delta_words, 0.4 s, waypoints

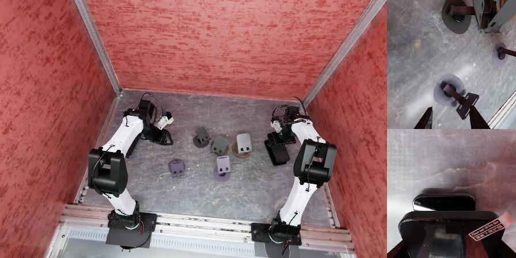R 442 923 506, -1 99 11, 98 -1 17, 72. L -108 824 456, 53 85 3, 75 -45 -49, 40. Camera 961, 1 84 54, 100 -1 0

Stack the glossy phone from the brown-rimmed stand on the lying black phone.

R left 1 down 13 near 5 tipnear 1 ccw 1 close 15 L right 0 close 1
